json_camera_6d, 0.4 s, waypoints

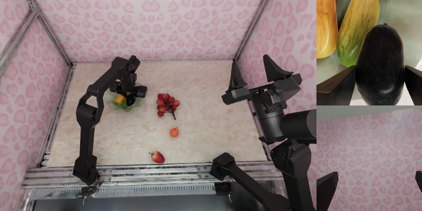R 239 -110 458, -26 -95 15, 96 -24 14, 86. L -150 -45 963, 1 53 85, 97 19 -13, 45. Camera 901, 0 -53 -85
{"right": {"position": [0.239, -0.110, 0.458], "rotation": [0.099, -0.179, -0.979, 0.960, -0.242, 0.142], "gripper": 0.086}, "left": {"position": [-0.150, -0.045, 0.963], "rotation": [0.231, -0.825, 0.516, 0.973, 0.188, -0.135], "gripper": 0.045}}

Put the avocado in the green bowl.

{"right": {"position": [0.239, -0.110, 0.458], "rotation": [0.106, -0.180, -0.978, 0.957, -0.247, 0.150], "gripper": 0.086}, "left": {"position": [-0.150, -0.032, 0.985], "rotation": [0.230, -0.828, 0.512, 0.973, 0.187, -0.134], "gripper": 0.029}}
